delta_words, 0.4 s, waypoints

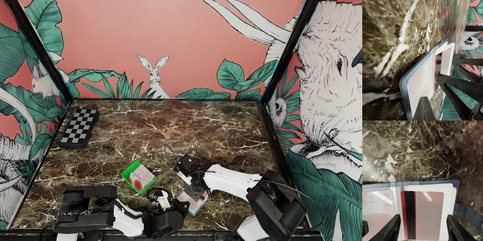R 77 849 329, 2 97 23, 62 -19 76, 61. L 31 863 263, 59 52 62, 35 -85 39, 0. Camera 881, 1 77 63, 100 -1 0

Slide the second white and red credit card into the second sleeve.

R right 6 down 8 near 4 tipnear 1 tipright 1 close 1 L left 3 down 4 near 1 tipleft 1
